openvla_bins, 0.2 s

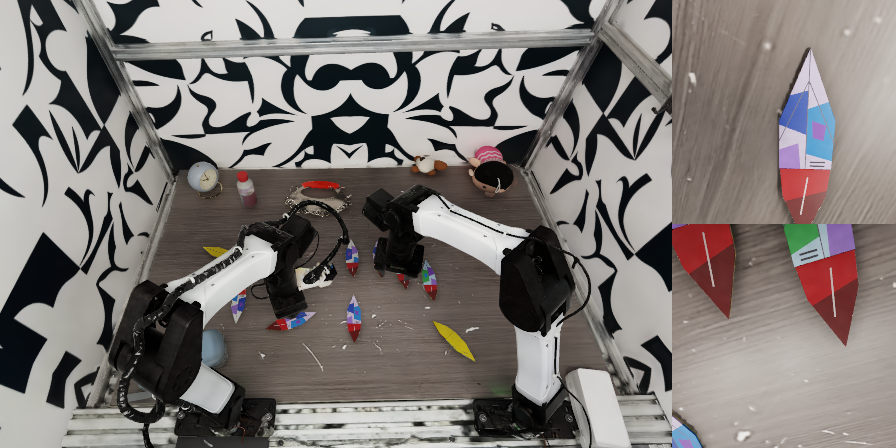R 139 116 891, 1 61 79, 97 18 -16, 48. L -109 177 852, 1 59 81, 38 75 -55, 57. Camera 882, -1 -60 -80

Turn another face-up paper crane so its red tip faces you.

128 128 128 128 128 128 129 128 128 128 129 128 128 154
